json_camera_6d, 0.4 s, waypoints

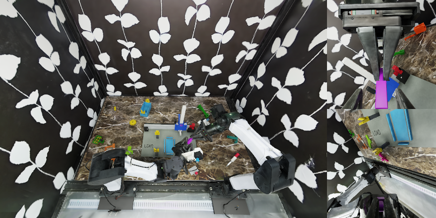R 162 154 727, -80 44 41, 58 76 30, 5. L 134 181 712, 53 -61 59, 57 77 30, 43. Camera 883, 1 -63 -77
{"right": {"position": [0.162, 0.154, 0.727], "rotation": [0.179, -0.471, 0.864, 0.576, 0.762, 0.296], "gripper": 0.005}, "left": {"position": [0.134, 0.181, 0.712], "rotation": [0.634, -0.176, -0.753, 0.565, 0.770, 0.296], "gripper": 0.043}}

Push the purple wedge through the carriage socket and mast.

{"right": {"position": [0.162, 0.154, 0.727], "rotation": [0.179, -0.471, 0.864, 0.576, 0.762, 0.296], "gripper": 0.000}, "left": {"position": [0.134, 0.181, 0.712], "rotation": [0.634, -0.178, -0.753, 0.568, 0.768, 0.296], "gripper": 0.000}}
